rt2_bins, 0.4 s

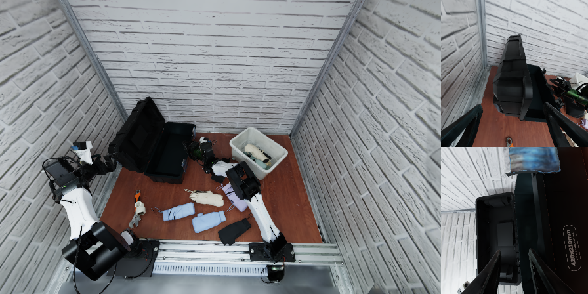R 515 143 132, 60 80 -12, -8 -9 -99, 44. L 314 439 289, 93 -15 -32, -7 -97 25, 94. Camera -120 -50 915, 63 -1 -78, 2 -100 3

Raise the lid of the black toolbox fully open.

0 128 128 127 127 129 127 132 128 128 129 128 128 128 0
